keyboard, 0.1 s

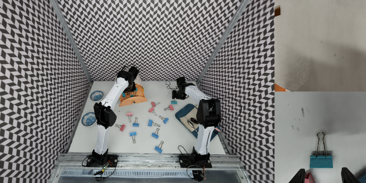R 337 805 577, 3 95 33, 99 1 -13, 55. L -79 669 549, -12 92 36, 97 4 22, 31. Camera 880, -1 78 63, 100 1 0

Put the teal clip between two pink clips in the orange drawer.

L> a2 r8 s7
